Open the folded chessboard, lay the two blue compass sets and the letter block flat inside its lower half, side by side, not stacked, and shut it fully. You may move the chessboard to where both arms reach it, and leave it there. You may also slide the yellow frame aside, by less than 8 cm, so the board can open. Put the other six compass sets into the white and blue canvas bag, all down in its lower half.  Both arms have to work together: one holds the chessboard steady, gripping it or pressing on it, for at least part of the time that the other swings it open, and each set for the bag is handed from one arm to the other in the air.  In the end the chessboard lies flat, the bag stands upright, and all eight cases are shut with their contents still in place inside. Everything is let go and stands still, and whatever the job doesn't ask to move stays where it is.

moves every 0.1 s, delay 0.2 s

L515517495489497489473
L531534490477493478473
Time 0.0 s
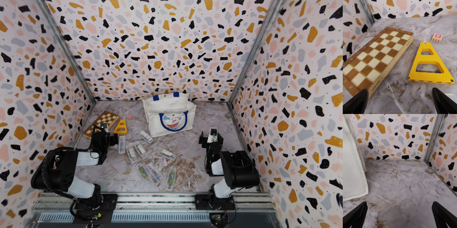C549 R564692377516515598599493485092 L400704381479545587598512518091

L553534489469489471485
L566529486464485468500
L572522477461480470500
L570519467459476473500
L568514456458472478500
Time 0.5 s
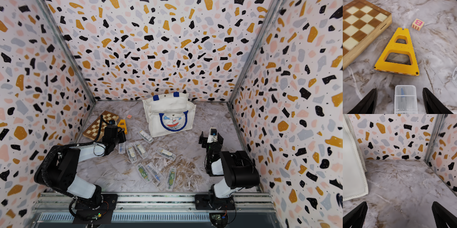C549 R564692377516515598599493485092 L423708383494571570596486522065

L565510449458469482500
L564506444460464486500
L561504441461461490500
L560503441463458494500
L559502443464457497500
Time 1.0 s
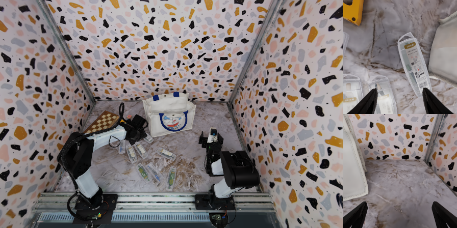C549 R564692377516515598599493485092 L458707373503594535580477555065

L551502452470461500500
L542503459475467502500
L525504467481475504500
L514504475486482505500
L503504483490488505500
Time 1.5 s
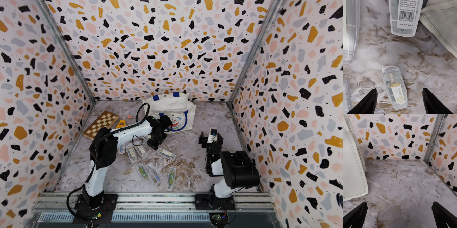C549 R564692377516515598599493485092 L487707361505600508553490584065

L499503487493493505500
L495504489494496505500
L493504490495498505500
L491504491495498505500
L491504492495498505500
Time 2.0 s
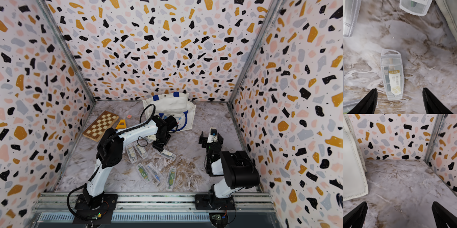C549 R564692377516515598599493485092 L490707359505600505545493589065

L491504492495499505500
L491504491495499505500
L493504492496499505500
L494503494497499503500
L497501498
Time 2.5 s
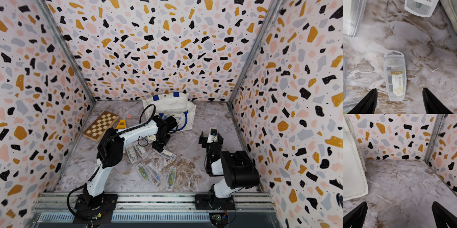C549 R564692377516515598599493485092 L489707358502600502544497590065

hold
hold
hold
hold
L503506503501500499500
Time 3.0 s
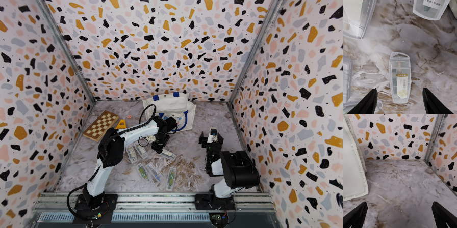C549 R564692377516515598599493485092 L488708357500600500544500590065

L505513505503500497500
L504524505503500497500
L502534504
L501533503501500499500
L502531503
L502525502
L500521500501500500500
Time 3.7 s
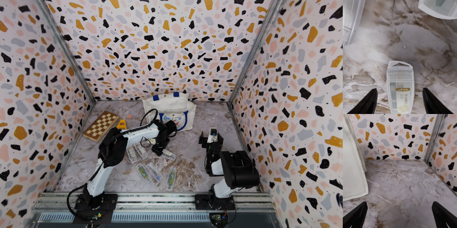C549 R564692377516515598599493485092 L488717357501600500544499590065

L500515500
L499513500500500500500
L498511499500500500470
L498511499500500500470
L499511500500500500483
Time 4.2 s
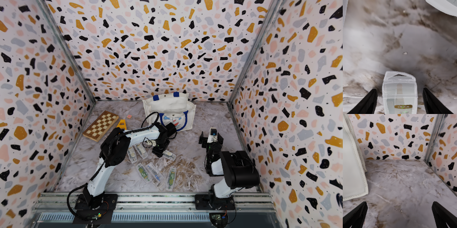C549 R564692377516515598599493485092 L488721357501600500543500590052

L498511500500500501493
R488517507489494497500 L497511499500500501493
R476533514478487493500 L495510497499500502493
R456535518469477490500 L492500494498500503490
R439531517465469489500 L489489491496501505490
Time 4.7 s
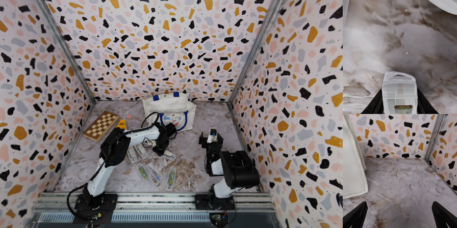C549 R563696378513522597599490488092 L488721357501600500543500590042

R430521501465464489500 L485465491495502504490
R429513486467461490500 L483443492495503503490
R431505469469460492500 L476429500497500498490
R433497460470459493500 L466422505498496495490
R434487454475458494500 L454421508499492492490
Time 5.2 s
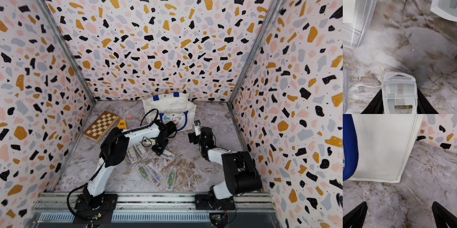C549 R538698384480554582592482534092 L485712355497600495544506590042

R435478450478457495500 L449425510500489491490
R438472447483457497500 L450434508501489491490
R440468446486457498500 L453441506502489491490
R443465447489459500500 L461451504503491492490
R444463449491461501500 L467457503505493492490
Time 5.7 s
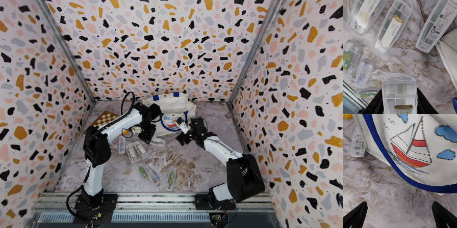C549 R513688372450571550562489578092 L467688363507600495527503596042

R442466458493466501500 L478465501505496494490
R440470467495470502500 L485472501506498495490
R442482480496480502500 L492479499505500496490
R447492491497489502500 L495483499505501496490
R458500496497495501500 L497485498504501497490
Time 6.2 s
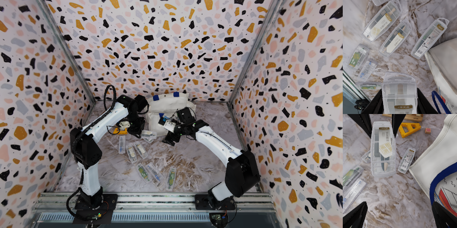C549 R489674361433571523525492596092 L458680364512599498518500598042

R466501500497499501500 L497485499504501497490
R476497503499500501481 L497485499504501497490
R481493504500501502481 L497485499504501497490
R486492503501501502489 L498487499504501497490
R489492502 L499490500503501498490
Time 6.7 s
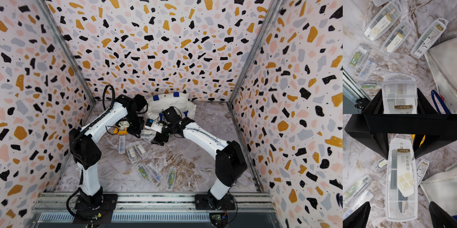C549 R477677360433572516519495598074 L458678364513599499518499598042

R491493502 L500497500
R493493502
R493493502 L500503501500500500504
R494493501 L500503501500500500490
R494493501 L500503501500500500493
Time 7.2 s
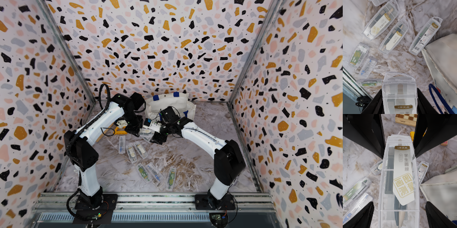C549 R475677360433572517519495598073 L457675364515599502519495598042

R495494501 L500503501500500500493
R496496500 L501503501500500500493
R498499500 L500503501
L500502500
hold
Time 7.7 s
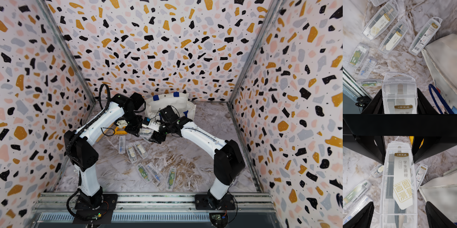C549 R474675361432571518520494598073 L457675364515599502519495598042

hold
hold
hold
R500499500500499500462
R500499500500499500462
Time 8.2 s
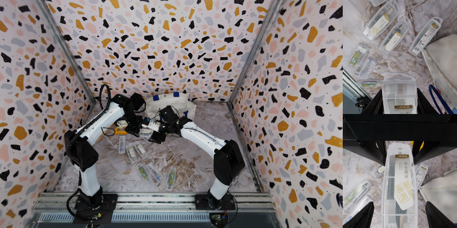C549 R474675361432571518520495598073 L457676364515599502519495598042

R500499501500499500479
R500499500500499500495
R500499500500499500495
R500499500500500500495
R500499500500499500505 L501499499500500500523
L501499499500500500523
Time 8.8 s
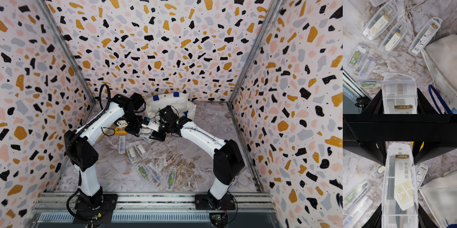C549 R474675361432571518520495598040 L457676364515599502519495598042

L493500501500502500516
L486502503501504500500
R510498493499497499500 L469503506501504501500
R519498487498495498500 L456504508501503501500
R530482478501487499500 L452504509
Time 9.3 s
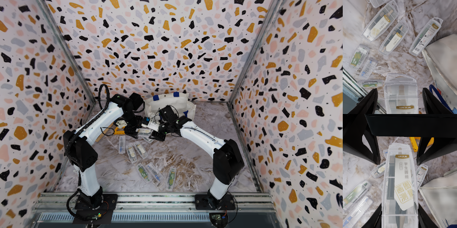C549 R474675361432572517519495598040 L454676364516599501521496598064

R539465471504481500500 L453504506501502500500
R536436484515476504500 L467503506502502500500
R527413499524474508500 L478502507503502500500
R518413531530479510500 L489510509509509510495
R516427552530485508500 L494520508514515521495
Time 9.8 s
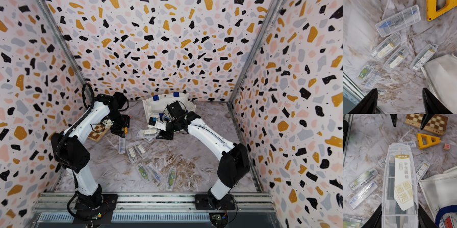C549 R484661359429570512501484599040 L436677367515599502519495598064

R516459569526489505500 L501530502519524531500
R516483578522491503500 L509534500523531536500
R517502579519491503500 L511534497526533537500
R517506580519491504500 L511532497529533536500
R516523576515492503500 L509528495529531532500
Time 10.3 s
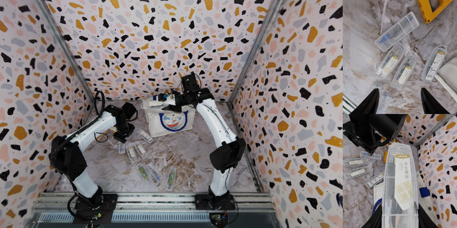C549 R491638390421554529494447584040 L440691359488598516552492585060

R516538573511494502500 L509524494529530528500
R511566552498496497500 L507517495525525521500
R507584536489498493500 L506512496522521517500
R502595513481501486500 L503506499516514512500
R500599499478503480500 L501504499512510509500
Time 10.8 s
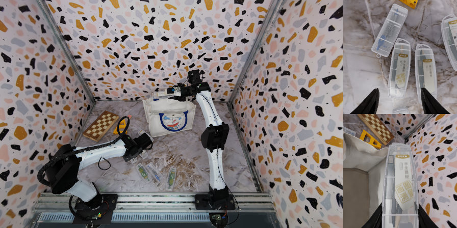C549 R499657419421553531491439579040 L444705348472584547584498554060

R498598490479507473500 L500500503508505506500
R494597486481509468500 L499497506507502504500
R491590486485510469500 L499495508506501503500
R492585489487512471500 L498496507505500503500
R496572491490512476500 L498496506505500503500
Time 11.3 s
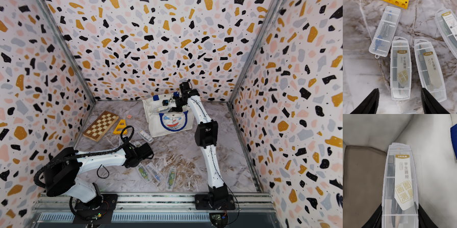C549 R495691418441578521481461590040 L444707346472579554588499547060

R499558495493512481500 L498497505504500503500
R501541496495510486500 L498497504503500502500
R501530496496508490500 L499499503
R501523496497505494500
R502521495496504495500
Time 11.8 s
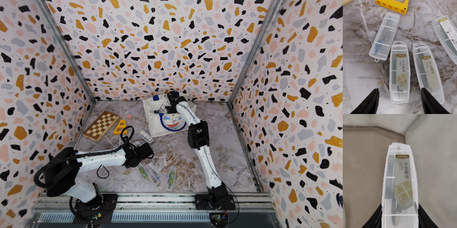C549 R492708416461590519481472594040 L444705348471577557588499547060

R502521494496503495500
R503520492495502495500 L499502499
R503519492495502495500 L499502499
R503519492495502495500
R503519492495502495500
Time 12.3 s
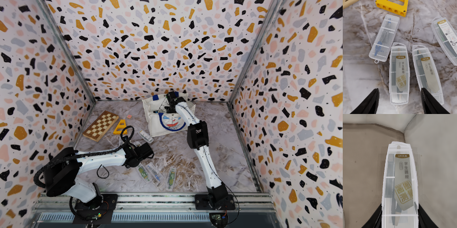C549 R491709416461590520483471594040 L443705348470576557588499547060

R503519492495502495500
R503519492496502495500
R503518493496501496500
R503517492496500497500
R502510492496499497500
R501508492496499498500
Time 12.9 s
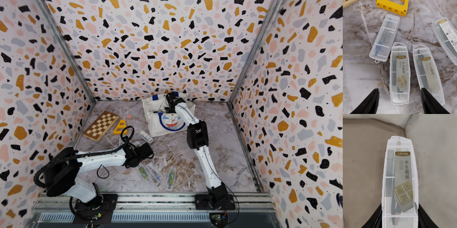C549 R492711416464591521485472595040 L443705348470576557588499547060

R501505493497499499500
R501503495
R501501497
R502499498
R501498499
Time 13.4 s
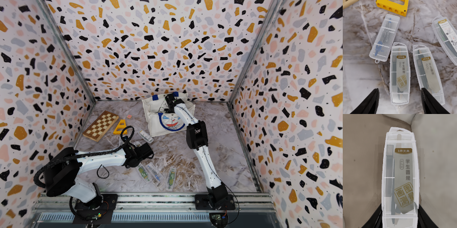C549 R492714415465592518484475595040 L443705348470576557588499547060

R500497501
R500496502
R500496502
R500495503
R500496502
R500496502
R500496502
R500496502
R500496502
R500496502501500500520 L504508502502501498500
R500496502501500500520 L507516505503501496500
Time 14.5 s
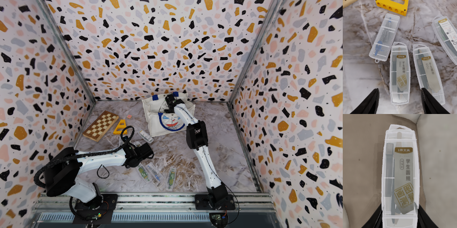C549 R492715414466592517483477596040 L443706348470577557588499547060

R500496503501500501513 L506525504503501497500
R499495504 L506529504503501497500
R504479503499503504500 L505527504503500497500
R508463502497505507500 L505524503502500498500
R507436509502507515500 L505517504502500498500
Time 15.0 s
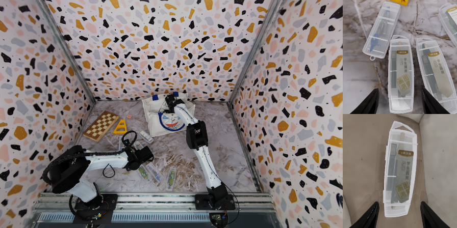C549 R492714413466593515483478596059 L443716347470577557589500546060

R507422515506509521500 L504513503
R508415510506515522500 L502509502501500499500
R505398507507520522500 L500510499
R502387496502530524500 L501510499499500499475
R502386489496538526500 L501510498498500499475
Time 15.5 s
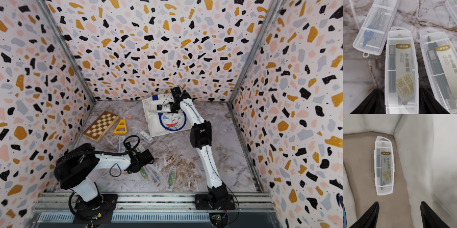C549 R497692418454585525500472596059 L443720347470575559589500545060

R504406477486544526530 L501510497497500498486
R507426468477547525530 L502510496497500498493
R509447460470547524516 L500510494496500499493
R509462457467547522500 L498510493495500500494
R510473455465548520500 L495502490493500501504
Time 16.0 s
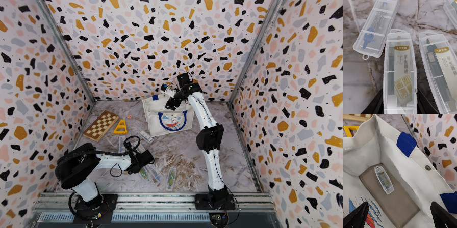C549 R499659411448576540551491585088 L443720348469574560589500545041

R510475455466548518500 L492494486491500503490
R511477456467549517500 L506470488488511501504
R512479455467549516500 L521446491485522500500
R512485456467550514500 L546432494485542497500
R512490457467550513500 L564430495486559496500
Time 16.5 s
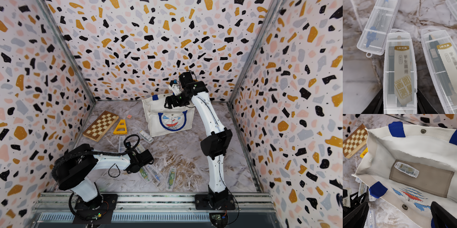C549 R503652394453582533586533539088 L444715345473579555592505538041

R512498458467550510500 L569440491491569498500
R512504459467550508500 L572446489497573498500
R512510462468550506500 L568448489505569496500
R511515463468550504500 L566444491511564492500
R509522466469549500500 L556445493514552490500
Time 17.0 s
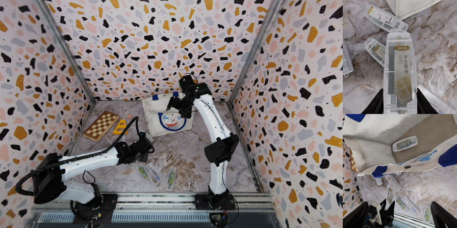C549 R506654379460589521584545471088 L466695344515586548594502467041

R507526468470547498500 L548446496516542488500
R503542467471534492500 L536454499514528489500
R500556466472522488500 L527459502511517489500
R488554469479506488500 L520464504509509489500
R477550474486494490500 L517467505508505489500
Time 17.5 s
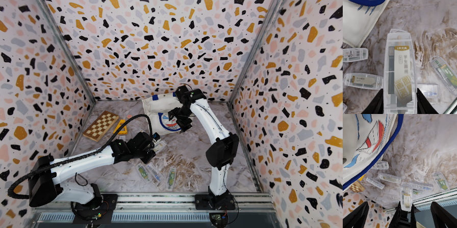C549 R508669365471596498560517422088 L478687341540583540568503427041

R471533478493494494500 L515469505507503490500
R472519478497499496500 L514470505506502490500
R479506484500502498485 L513470505506502490500
R486501487501502498485 L513470506506501489500
R493498492501502499491 L512473505506501490500
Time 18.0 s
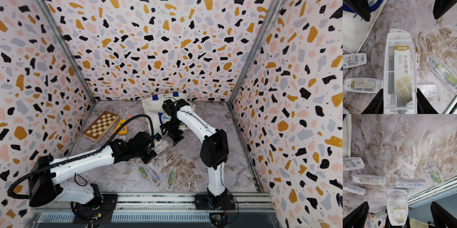C549 R497682355479596483566501425082 L479685341542582540566503425041

R497498494 L508481504504501493500
R500498496 L505491502502500497500
R501498497 L502499501
R501497497 L500502500
R501497498 L499503500
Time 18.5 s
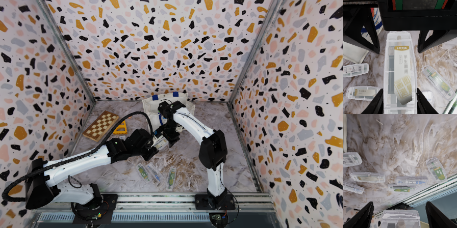C549 R495683353479596483566501424074 L483678342550575544565501424041

R501497498 L499503500
R501496498 L499503500
R502496499 L499503500
R502496500 L499503500
R502498500 L499503500
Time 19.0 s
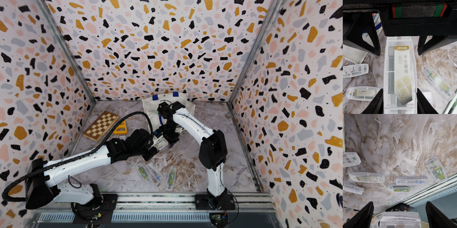C549 R494682352479596483565501424074 L483678342550575544565501424041

L500503500
L499503500
L499503500
L499502500
L500502500
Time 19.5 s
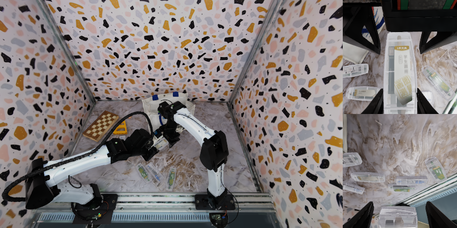C549 R495682352479597484565502424074 L483678342549575544565501424041

L499502500
hold
hold
hold
R499502500500500500461
R499504500500500500461
